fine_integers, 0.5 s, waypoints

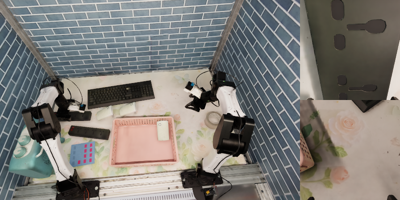R 361 -297 161, 33 58 -75, 87 -50 0, 73. L 419 409 30, -4 1 -100, -100 7 4, 77. Camera -119 -46 904, 57 -4 -82, -9 -100 -1
36130,-29716,16099,-22842,-13223,-8700,7299,41909,40880,3010,21292,-22731,-537,7689

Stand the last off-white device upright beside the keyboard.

36118,-29714,16094,-22839,-13227,-8694,7280,41461,39759,9638,21344,-22428,-540,7812
